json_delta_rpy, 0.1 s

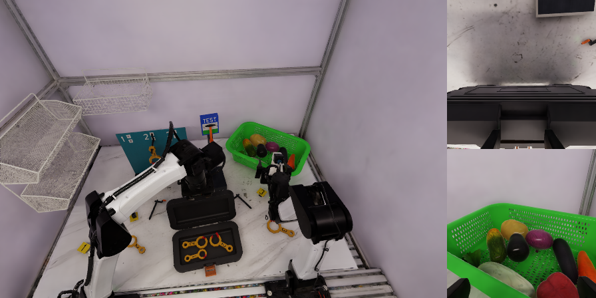R 432 -304 141, 99 -12 -9, -12 -99 -2, 92. L 275 -6 183, 15 1 -99, 9 -100 0, 35. Camera -126 -65 822, 69 -5 -72, -8 -100 -1

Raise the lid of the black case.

{"left": {"position": {"x": -0.4, "y": 0.1, "z": 0.2}, "grip": 0.41}}
